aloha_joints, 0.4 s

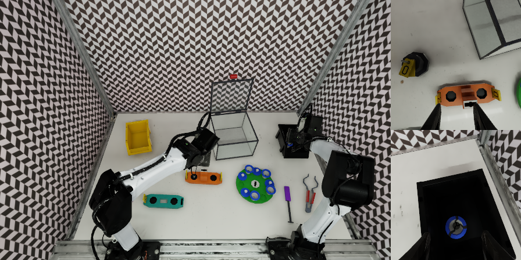R joints -14 105 68 -8 -2 0, 476 -420 109, 68 -16 -72, -23 -97 0, 59. L joints -46 95 78 -46 -20 -32, 324 56 171, 53 -7 -84, -14 -99 -1, 39. Camera -117 62 886, 63 1 -77, 0 -100 -1
[-0.798, 1.660, 1.368, -0.797, -0.342, -0.558, 0.42, -0.251, 1.839, 1.191, -0.135, -0.031, 0.000, 0.63]

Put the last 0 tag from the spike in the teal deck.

[-0.662, 1.476, 1.091, -0.453, -0.297, -0.327, 0.47, -0.251, 1.839, 1.191, -0.135, -0.031, 0.000, 0.63]
